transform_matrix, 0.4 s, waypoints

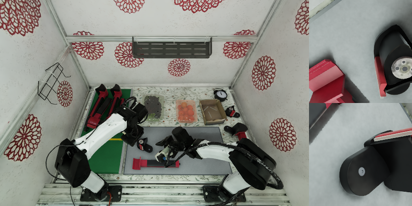R 215 11 68, 18 76 -63, 63 40 67, 45. L 219 142 146, 1 -4 -100, 83 -56 3, 44. Camera -133 32 892, 63 1 -77, 0 -100 -1
right matrix: -0.759 0.626 0.179 0.215 0.512 0.404 0.758 0.011 0.402 0.667 -0.627 0.068; gripper: 0.045
left matrix: 0.565 0.825 0.006 0.219 0.825 -0.564 -0.037 0.142 -0.028 0.026 -0.999 0.146; gripper: 0.044

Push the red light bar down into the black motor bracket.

right matrix: -0.774 0.605 0.187 0.216 0.490 0.384 0.782 0.016 0.402 0.697 -0.594 0.078
left matrix: 0.565 0.825 0.005 0.218 0.824 -0.564 -0.045 0.141 -0.034 0.030 -0.999 0.150; gripper: 0.045
